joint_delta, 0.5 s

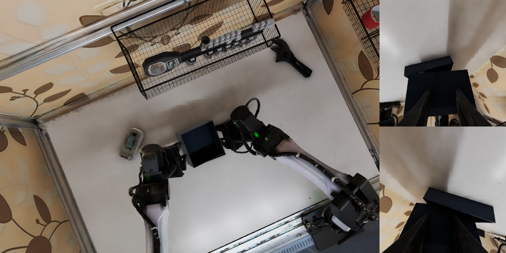R joints 22 123 84 -21 -25 117, 436 -43 55, 26 57 -78, -96 5 -29, 41. L joints -17 116 86 -34 27 -105, 435 100 98, 25 -54 -80, 95 -4 32, 41. Camera 451 61 976, 5 -3 -100, -40 -91 0

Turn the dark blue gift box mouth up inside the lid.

R497474502505478496499 L505483503495523495498
